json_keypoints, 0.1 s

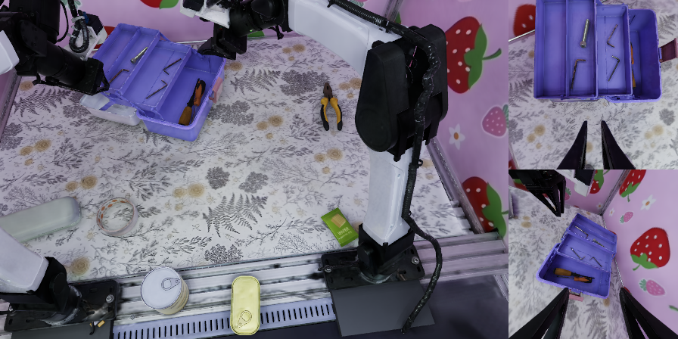R 456 -16 255, 39 75 -54, 89 -16 42, 68. L 415 221 181, 44 -20 -88, -42 -91 0, 17. Camera -132 -45 697, 50 -6 -86, -12 -99 0
{"right": {"points": [409.7, -105.7, 319.9, 417.2, -9.1, 236.5, 495.6, -23.2, 273.7]}, "left": {"points": [362.6, 245.1, 286.2, 407.1, 204.0, 181.0, 422.8, 237.8, 181.0]}}

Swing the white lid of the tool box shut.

{"right": {"points": [412.2, -150.2, 307.2, 416.1, -31.6, 259.7, 498.1, -62.6, 271.2]}, "left": {"points": [406.2, 219.8, 268.0, 461.9, 175.6, 169.6, 476.5, 209.6, 169.6]}}
